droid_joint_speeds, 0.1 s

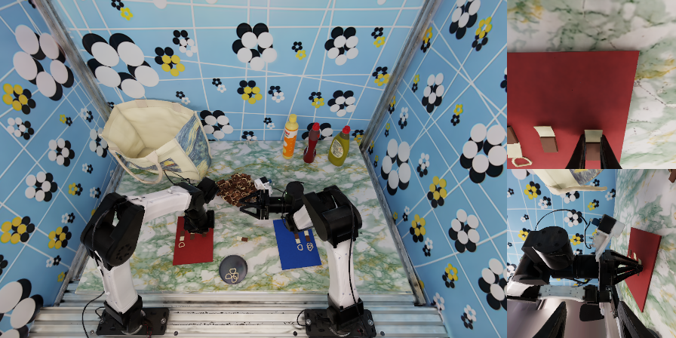R joints 20 123 48 75 -71 91, 338 -16 128, -1 100 0, -2 0 -100, 48. L joints -31 109 69 -48 1 -35, 291 134 24, 1 -2 -100, 10 -100 2, 13. Camera -120 -60 886, 63 1 -77, 1 -100 -1

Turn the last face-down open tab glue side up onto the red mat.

[0.00, 0.00, 0.00, 0.00, 0.00, 0.00, 0.49, -0.02, -0.01, -0.01, 0.03, -0.01, -0.01, 0.92]
